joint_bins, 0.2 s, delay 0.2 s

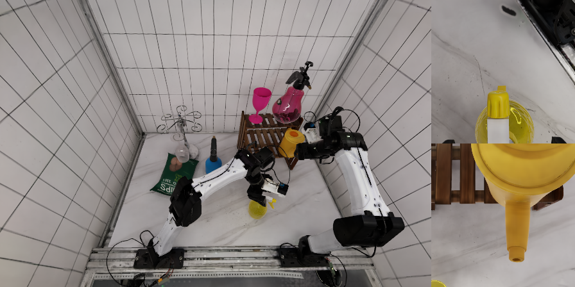R joints -5 87 99 -74 -4 -7, 347 -315 290, 48 3 -88, 7 -100 0, 65. L joints -57 123 120 -69 30 60, 195 -144 188, -28 -50 -82, -85 52 -3, 64. Camera -117 84 894, 65 -2 -76, -1 -100 2

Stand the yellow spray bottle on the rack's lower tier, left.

129 97 95 132 102 100 174 139 111 119 123 124 117 254
